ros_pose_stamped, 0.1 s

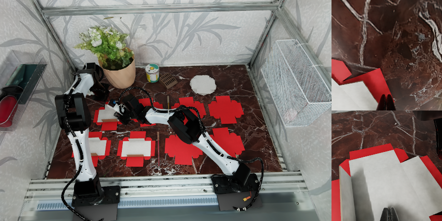R 410 247 16, 32 79 -51, 93 -37 0, 2. L 505 296 42, 17 -13 -98, 93 -31 20, 0. Camera -154 3 903, 54 -3 -84, -8 -100 -2
right_pose: {position: {x: 0.4101, y: 0.2472, z: 0.0161}, orientation: {x: -0.721, y: -0.487, z: -0.409, w: 0.275}}
right_gripper: {position: 0.0016}
left_pose: {position: {x: 0.5052, y: 0.2959, z: 0.0416}, orientation: {x: 0.808, y: 0.580, z: 0.033, w: 0.103}}
left_gripper: {position: 0.0000}

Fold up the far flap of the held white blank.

right_pose: {position: {x: 0.4020, y: 0.2376, z: -0.0111}, orientation: {x: -0.743, y: -0.491, z: -0.373, w: 0.261}}
right_gripper: {position: 0.0024}
left_pose: {position: {x: 0.5064, y: 0.2905, z: 0.0198}, orientation: {x: 0.809, y: 0.579, z: 0.044, w: 0.090}}
